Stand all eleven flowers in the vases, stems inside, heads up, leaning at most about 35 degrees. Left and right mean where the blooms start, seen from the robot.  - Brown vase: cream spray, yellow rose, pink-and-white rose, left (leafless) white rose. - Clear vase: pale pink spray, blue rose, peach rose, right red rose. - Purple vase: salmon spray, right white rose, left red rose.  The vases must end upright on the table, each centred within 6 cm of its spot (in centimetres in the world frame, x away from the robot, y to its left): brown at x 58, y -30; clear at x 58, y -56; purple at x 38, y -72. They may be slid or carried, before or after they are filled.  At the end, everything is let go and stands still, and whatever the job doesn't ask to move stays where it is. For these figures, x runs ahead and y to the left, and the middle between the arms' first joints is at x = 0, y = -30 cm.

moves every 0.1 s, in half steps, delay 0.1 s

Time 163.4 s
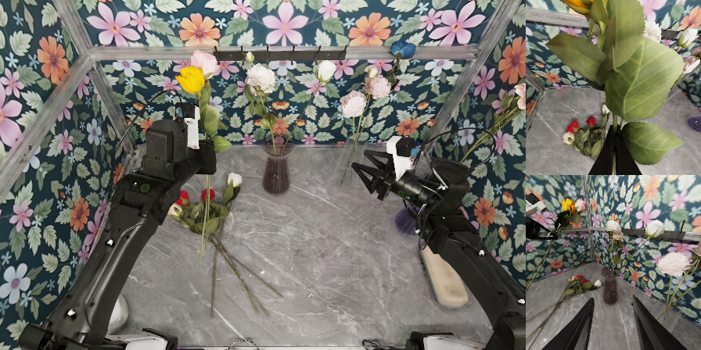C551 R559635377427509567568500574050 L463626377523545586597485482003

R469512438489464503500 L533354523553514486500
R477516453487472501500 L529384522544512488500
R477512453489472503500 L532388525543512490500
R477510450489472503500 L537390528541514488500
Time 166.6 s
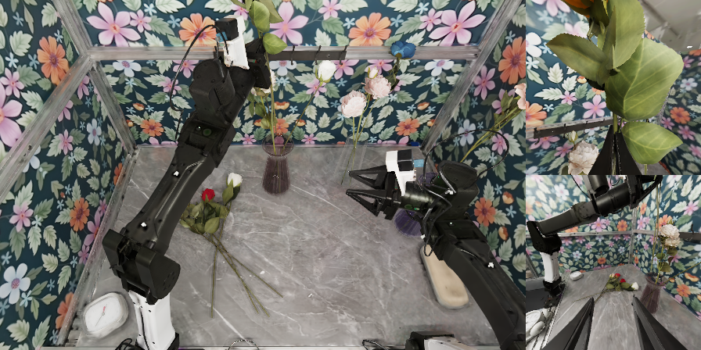C551 R547631358405509530531504595050 L496579406542473586586483452003

L514478503517502498500
L511476500517502498500
L510476499517500498500
L510480499516500499500
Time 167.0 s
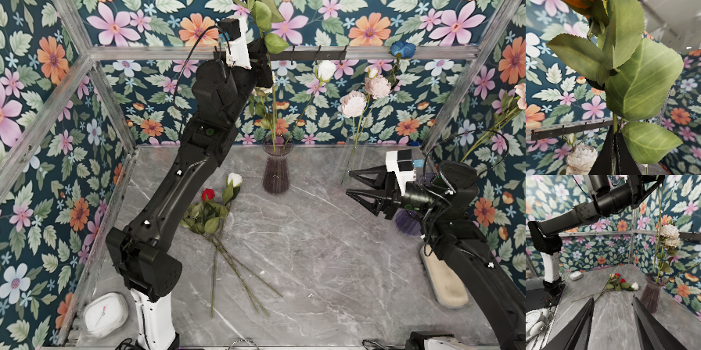C551 R547631358405509530531504595050 L496579406542472586586484452003

L510482502516500499500
L508484500513502499500
L504486499510502499500
L502486496507502499500
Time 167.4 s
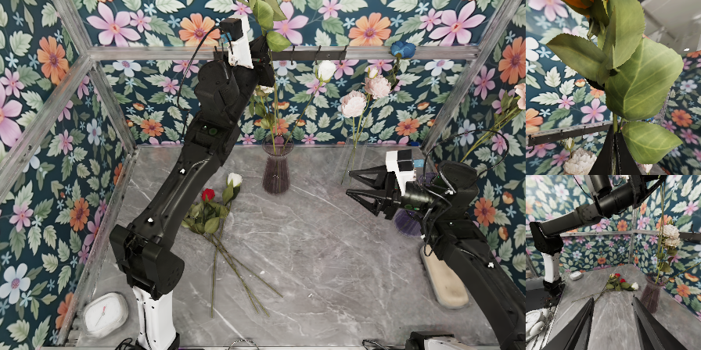C551 R547631358405509530531504595050 L497578407542468585586485452003

L500488494
L502492496
hold
L504506502
